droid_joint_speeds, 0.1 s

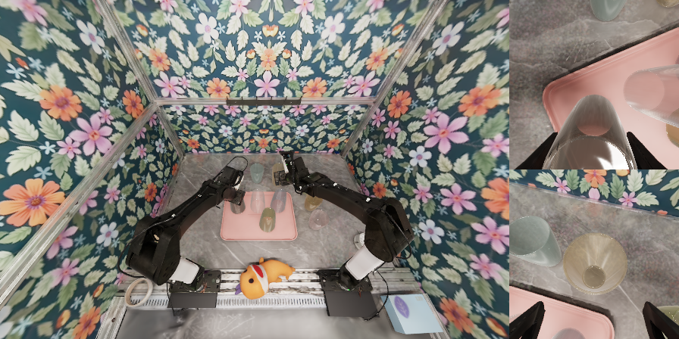R joints 31 100 74 -17 12 11, 436 -90 168, 71 18 -68, 25 -97 1, 92. L joints -23 89 63 -36 1 0, 341 155 120, 40 -18 -90, -41 -91 0, 63. Camera -46 64 803, 63 0 -78, -1 -100 0

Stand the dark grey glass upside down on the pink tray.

[-0.03, 0.08, 0.06, 0.05, -0.05, -0.03, 0.00, 0.00, 0.00, 0.00, 0.00, 0.00, 0.00, 0.44]
